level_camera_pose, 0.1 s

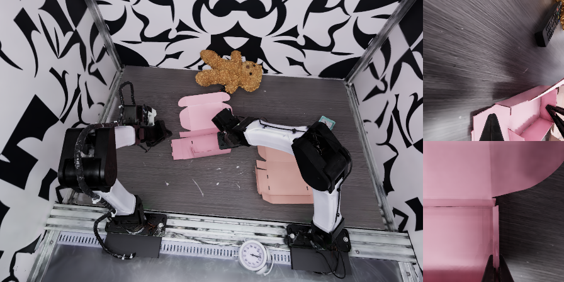R 74 810 458, -7 90 42, 99 -1 17, 5. L -165 796 482, 54 71 45, 74 -66 14, 0. Camera 840, 1 87 49, 100 -1 0
R519702364493590542599499517005 L459699371554571545574434514000

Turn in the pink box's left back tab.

R519703364493591541598499517000 L460701375557571541573433513000
